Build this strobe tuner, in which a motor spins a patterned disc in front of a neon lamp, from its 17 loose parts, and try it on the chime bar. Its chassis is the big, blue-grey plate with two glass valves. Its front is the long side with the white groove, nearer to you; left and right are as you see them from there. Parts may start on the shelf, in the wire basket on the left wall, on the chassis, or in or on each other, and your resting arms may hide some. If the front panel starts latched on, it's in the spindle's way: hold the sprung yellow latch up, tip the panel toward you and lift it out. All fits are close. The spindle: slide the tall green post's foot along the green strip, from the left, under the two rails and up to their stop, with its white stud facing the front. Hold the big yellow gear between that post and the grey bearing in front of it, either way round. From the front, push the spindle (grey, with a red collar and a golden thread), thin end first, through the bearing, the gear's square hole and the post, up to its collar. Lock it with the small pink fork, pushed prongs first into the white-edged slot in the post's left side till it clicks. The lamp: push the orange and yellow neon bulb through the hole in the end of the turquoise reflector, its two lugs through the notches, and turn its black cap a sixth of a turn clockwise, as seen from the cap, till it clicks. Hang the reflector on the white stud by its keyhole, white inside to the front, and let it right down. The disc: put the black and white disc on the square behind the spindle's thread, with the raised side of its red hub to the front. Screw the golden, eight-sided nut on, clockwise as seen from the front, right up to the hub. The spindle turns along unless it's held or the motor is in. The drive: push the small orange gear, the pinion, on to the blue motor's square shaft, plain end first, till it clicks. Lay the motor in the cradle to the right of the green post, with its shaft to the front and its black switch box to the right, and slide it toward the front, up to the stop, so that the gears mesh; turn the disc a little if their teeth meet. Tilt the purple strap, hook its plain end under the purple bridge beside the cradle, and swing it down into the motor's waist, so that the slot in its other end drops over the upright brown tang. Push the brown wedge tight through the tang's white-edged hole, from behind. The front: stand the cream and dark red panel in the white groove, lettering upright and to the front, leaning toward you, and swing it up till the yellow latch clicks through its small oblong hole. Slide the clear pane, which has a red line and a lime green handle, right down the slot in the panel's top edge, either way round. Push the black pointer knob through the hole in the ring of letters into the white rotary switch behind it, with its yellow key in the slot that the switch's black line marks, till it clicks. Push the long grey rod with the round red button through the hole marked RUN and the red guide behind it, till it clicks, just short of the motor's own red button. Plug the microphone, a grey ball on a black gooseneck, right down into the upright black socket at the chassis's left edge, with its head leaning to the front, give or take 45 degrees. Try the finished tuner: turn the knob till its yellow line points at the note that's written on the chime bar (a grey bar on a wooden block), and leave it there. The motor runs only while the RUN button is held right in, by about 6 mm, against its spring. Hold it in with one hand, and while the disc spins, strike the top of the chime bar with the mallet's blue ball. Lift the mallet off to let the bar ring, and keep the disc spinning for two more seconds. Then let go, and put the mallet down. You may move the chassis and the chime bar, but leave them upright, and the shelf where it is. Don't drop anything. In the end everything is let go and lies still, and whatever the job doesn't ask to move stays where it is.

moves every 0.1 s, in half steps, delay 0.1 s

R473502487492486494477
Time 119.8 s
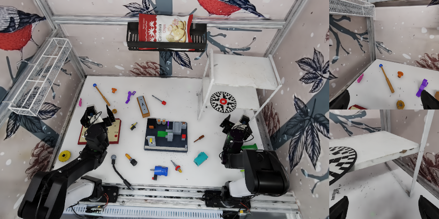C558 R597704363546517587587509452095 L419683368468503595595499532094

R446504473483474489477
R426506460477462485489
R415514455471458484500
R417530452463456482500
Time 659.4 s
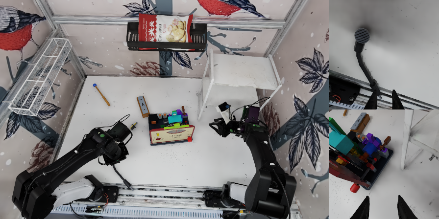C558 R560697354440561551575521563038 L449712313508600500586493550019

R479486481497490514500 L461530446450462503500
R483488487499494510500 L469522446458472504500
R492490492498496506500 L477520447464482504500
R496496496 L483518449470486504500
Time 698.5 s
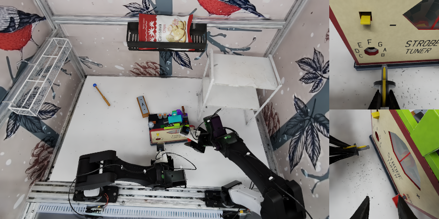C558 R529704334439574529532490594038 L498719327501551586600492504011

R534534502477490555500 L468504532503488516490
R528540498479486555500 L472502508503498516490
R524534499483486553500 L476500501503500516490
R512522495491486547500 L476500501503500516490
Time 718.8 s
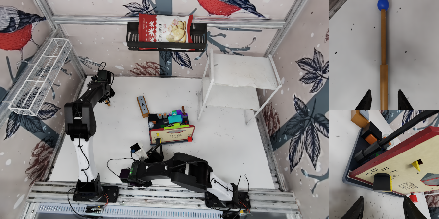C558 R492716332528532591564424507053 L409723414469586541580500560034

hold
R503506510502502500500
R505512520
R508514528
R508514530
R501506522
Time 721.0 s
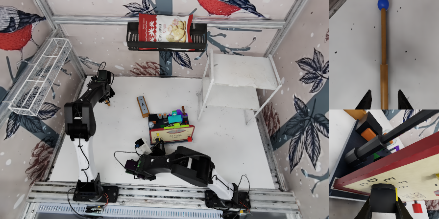C558 R496721340531531590561421507030 L409723414469586541580500560034

R486488505505500510490
R486488505504500508490
R486488505504500508490
R486488505504500508490
R488490503504500508490
R490490503504500506490
R494490504504500506490
R494490504504500504490
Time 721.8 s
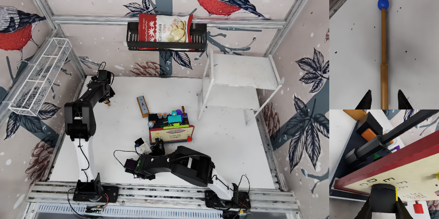C558 R496721340531532590562422507030 L409723414469586541580500561034

R494490502504500504490
R496490502
R496490500
R496490500
R498490500
R498490500
R498490500
R498490500
R498490500
R498490500
R498492500
R498492500
R498492500
R498492500
R492496502501498510490
R486502503497498516490
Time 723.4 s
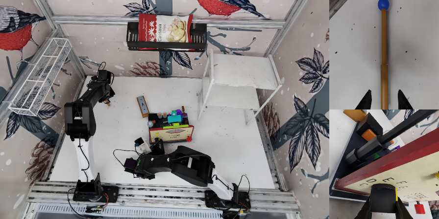C558 R495721340530533590564423506030 L409723414469586541580500561034

R484504503497496520490
R492504500495496524490
R500502500494496528490
R500502500492496533490
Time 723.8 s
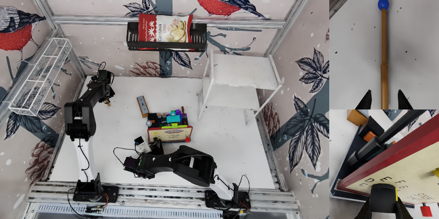C558 R493721341526537589573432507030 L409723414469586541580500561034

R500502500492496534490
R500502500494498534490
R500500500496498534490
R500500500496498534490
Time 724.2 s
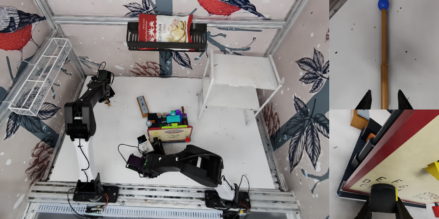C558 R493722341518543588583445510030 L409723414469586541580500561034

R500498500494498538490
R500498500494498538490
R500496500494498540490
R500496500496498540490
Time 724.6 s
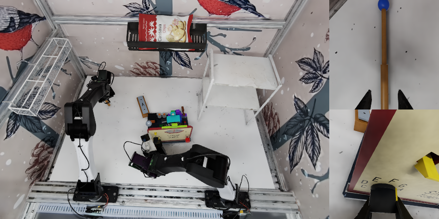C558 R492722341510548587591460512030 L409723414469586541580500561034

R500494500496498542490
R498494502496500542490
R496492502496500544490
R502494504498500534490
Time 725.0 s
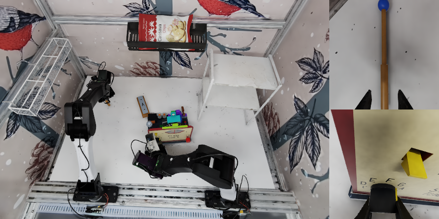C558 R492722340502551586596475512030 L409723414469586541580500561034

R510494503499500524490
R508494506499500518490
R506494506499500514490
R504494506501500512490
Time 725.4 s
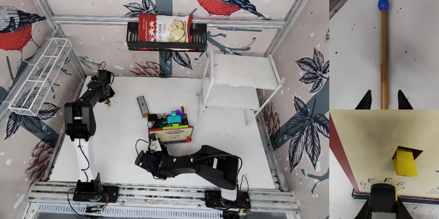C558 R493722339499551586597481513030 L409723414469586541580500561034

R504494506501500512490
R504494506501500512490
R504494506501500512490
R504494506500500508490
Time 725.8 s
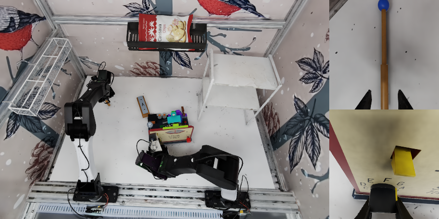C558 R493722339497552586598483513030 L409723414469586541580500561034

R502494508500502506490
R502494508
R500494508
R500494508
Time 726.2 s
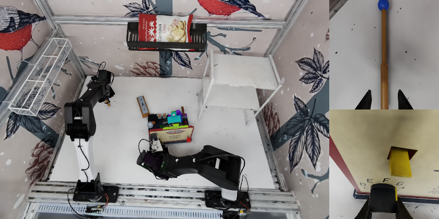C558 R493722339495552585598485514030 L409723414469586541580500561034

R500494508
R500494508
R500496508
R500498502500500500490
R498500496
R498500496500500500519
R500502498500500500519
R500502498500500498517
R499546478485490485500
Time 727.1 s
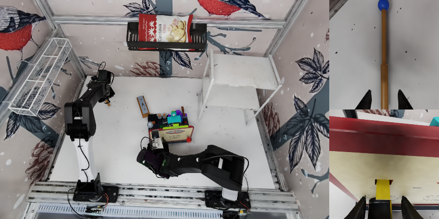C558 R493712342495544590600495508048 L409723414469586541580500561034

R501576474481486477500
R501578474479486475500
R500572464479486475500
R501564454481488475500
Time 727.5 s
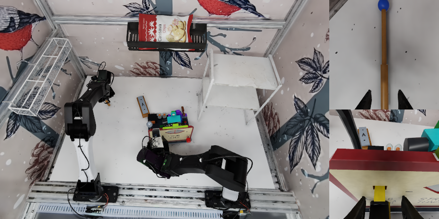C558 R493712342495544590600495508048 L409723414469586541580500561034

R505554448481488477500
R505546440481488477500
R509542439481488479500
R511532439481488479500
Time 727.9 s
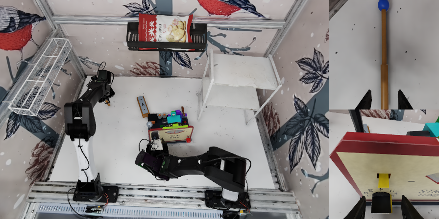C558 R492713338496545589599493508048 L409723414469586541580500561034

R513532451483490481500
R512532461483490481500
R542540464489496479500
R572544460493500474500
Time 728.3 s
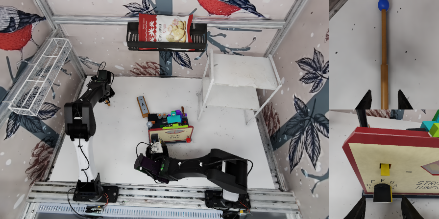C558 R493712336496545589600494507048 L409723414469586541580500561034

R598548455496504470500
R582550457494500470500
R582552465496502470500
R590554469496504470500
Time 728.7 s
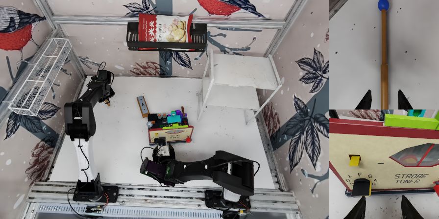C558 R503712333503540591600490501048 L409723414469586541580500561034

R607556470498506470500
R585550473496502472500
R585548481496504472500
R585546487499504474500
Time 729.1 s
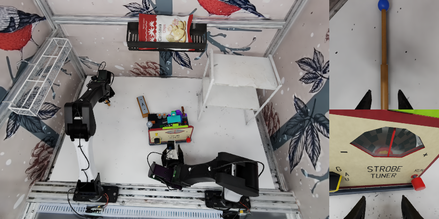C558 R514715332511535593599486494048 L409723414469586541580500561034

R592548489496504472500
R584544489497504474500
R557538489493500476500
R548536493491498474460
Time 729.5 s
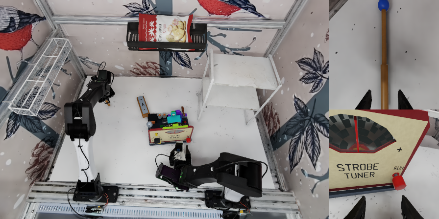C558 R525717332517529594598485487048 L409723414469586541580500561034

R546536497489498475460
R546538499488496473472
R540540496486494473492
R534540494486492473500
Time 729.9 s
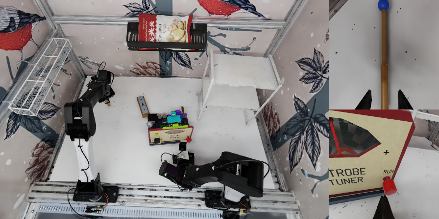C558 R529717335520526594597484483000 L409723414469586541580500561034

R530538494485492475500
R530538494485494475500
R530538494485492475500
R526540491485492475500
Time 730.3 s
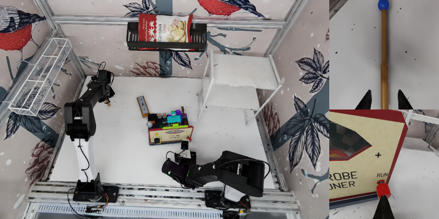C558 R531716336522524595597484481000 L409723414469586541580500561034

R521542487483490475500
R513540485481490475500
R513542483481490475500
R515544483481490475500
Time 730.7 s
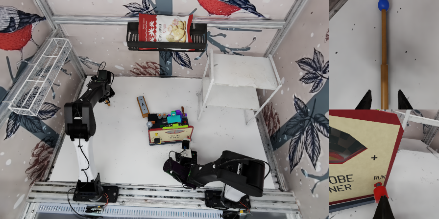C558 R532716337523523595597484480000 L409723414469586541580500561034

R515544483481490475500
R513542485481490477500
R509538487483490481500
R504530492485492487500
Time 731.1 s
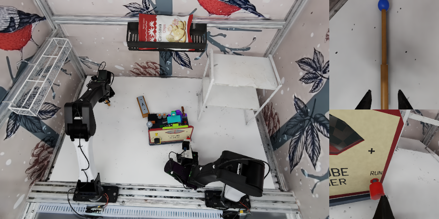C558 R534719336523525594595475483000 L409723414469586541580500561034

R502520494490494493500
R498508498496498498500
hold
hold
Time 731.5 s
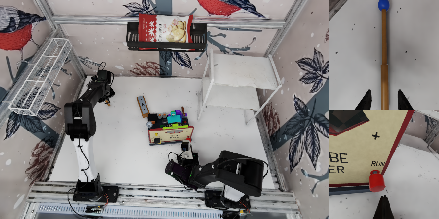C558 R535722335522529593595471487000 L409723414469586541580500561034

hold
hold
hold
hold
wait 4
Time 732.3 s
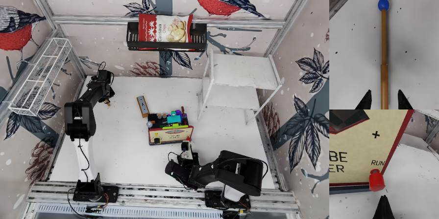C558 R535722335522529593595471486000 L409723414469586541580500561034

L492518506
L487536515
L481552523
L477566527
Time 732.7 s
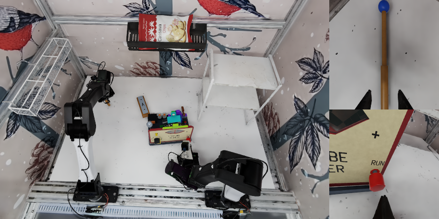C558 R535722335522529593595471486000 L408723415469585542579499561034

L483572525
L489562523
L495546522
L497532522
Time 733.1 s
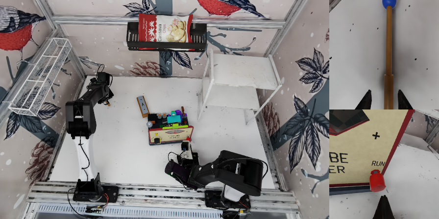C558 R535721335522528593595472486000 L405730417468586540578500562034

L499530518
L499532514500504500491
L501534510498504500491
L500534508498504500495
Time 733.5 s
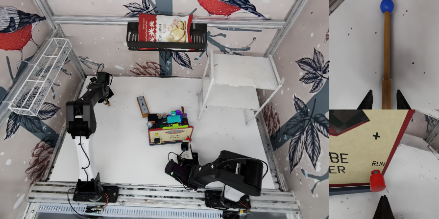C558 R534721335522528593595472486000 L405729418468585542578499562026

L500536506
L500532504
L500522502
L500506502
